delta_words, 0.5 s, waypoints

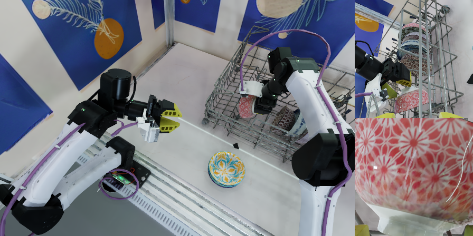R 312 579 480, -2 95 31, 25 -30 92, 55. L -2 447 309, 97 23 -9, -25 86 -45, 24. Camera 707, -1 82 58, 100 1 0

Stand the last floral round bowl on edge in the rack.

R left 11 up 90 away 9 tipaway 14 cw 12 tipleft 3 close 1 L near 1 ccw 1 open 1
